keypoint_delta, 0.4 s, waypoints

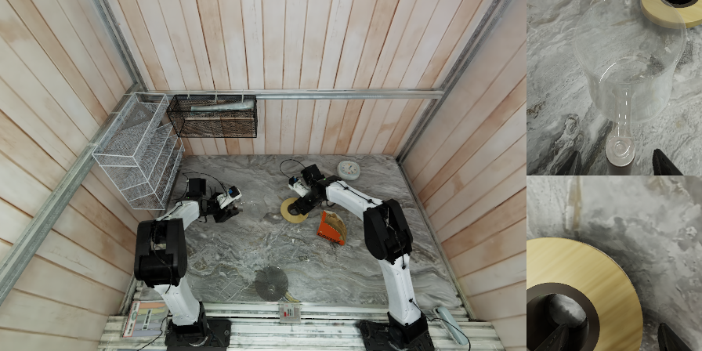R 143 860 522, -24 94 26, 74 0 67, 68. L -148 810 486, 62 68 39, 44 12 -89, 54. Camera 892, -2 78 62, 100 3 0

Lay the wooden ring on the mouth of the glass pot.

R497506506499497509493497502 L505514500494504507495506497
